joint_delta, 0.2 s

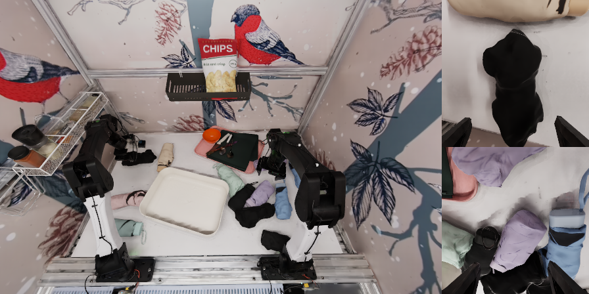R joints 4 106 89 -73 -4 22, 341 -274 114, -3 7 -100, -34 -94 -5, 70. L joints 17 140 136 -74 13 104, 505 413 97, 23 -13 -96, -97 -3 -23, 88. Camera -53 -56 797, 64 0 -77, -1 -100 -1

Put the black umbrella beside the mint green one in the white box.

R612470470477476782497 L500500500500500500501
